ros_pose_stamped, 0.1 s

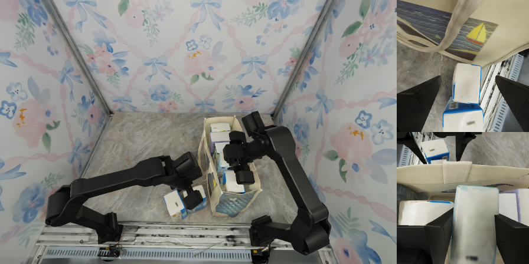R 203 -165 290, 16 45 -88, 97 9 22, 41. L 143 -35 194, 15 -48 -86, -89 -45 10, 85. Camera -126 -51 867, 63 1 -77, 3 -100 1
right_pose: {position: {x: 0.2029, y: -0.1654, z: 0.2896}, orientation: {x: -0.634, y: -0.734, z: -0.227, w: 0.089}}
right_gripper: {position: 0.0408}
left_pose: {position: {x: 0.1431, y: -0.0351, z: 0.1942}, orientation: {x: 0.830, y: -0.492, z: 0.196, w: 0.174}}
left_gripper: {position: 0.0849}

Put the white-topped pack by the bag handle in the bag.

right_pose: {position: {x: 0.2054, y: -0.1654, z: 0.2843}, orientation: {x: -0.639, y: -0.730, z: -0.221, w: 0.100}}
right_gripper: {position: 0.0000}
left_pose: {position: {x: 0.1412, y: -0.0355, z: 0.1883}, orientation: {x: 0.821, y: -0.507, z: 0.199, w: 0.169}}
left_gripper: {position: 0.0854}
